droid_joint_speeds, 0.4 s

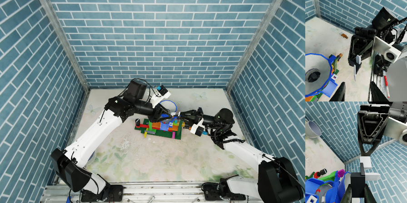R joints 14 73 36 47 -64 -57, 274 -79 310, 19 98 8, 40 -15 90, 18. L joints -35 86 91 -45 42 6, 257 -12 350, 8 -88 -48, -90 -27 35, 40. Camera -126 62 903, 64 -1 -77, -1 -100 1

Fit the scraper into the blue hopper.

[0.00, 0.00, 0.00, 0.00, 0.00, 0.00, 1.00, -0.06, 0.03, -0.02, 0.10, -0.06, -0.05, 0.59]
